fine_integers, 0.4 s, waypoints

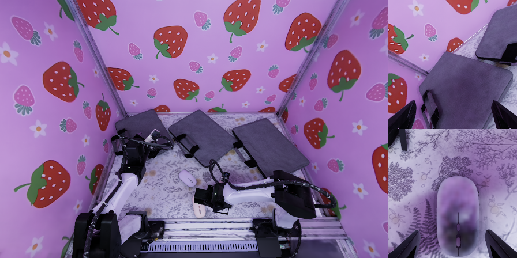R 150 -64 36, 46 -16 -87, -38 -93 -2, 81. L 373 296 203, 93 -1 -36, -24 -77 -60, 92. Camera -123 63 879, 64 0 -77, -1 -100 -1
14958,-6370,3604,29135,-5766,7619,8052,37273,29551,20259,-21773,7976,-14950,9237

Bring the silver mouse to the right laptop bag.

15183,-7016,1259,28833,-5551,7630,8054,37274,29550,20262,-21755,7972,-14968,9358
